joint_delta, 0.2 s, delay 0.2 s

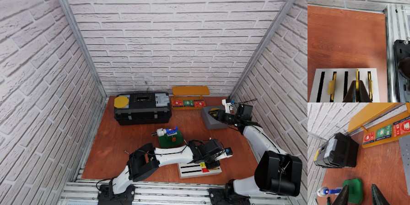R joints -10 86 60 -14 -46 18, 414 -261 210, 66 60 -46, 18 -71 -68, 34. L joints -72 122 96 -19 8 8, 155 -249 123, 8 -70 -71, -99 -12 1, 3. Camera -91 82 894, 65 3 -76, 3 -100 -2

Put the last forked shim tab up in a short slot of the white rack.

R500500500500500500501 L503475472506503501497
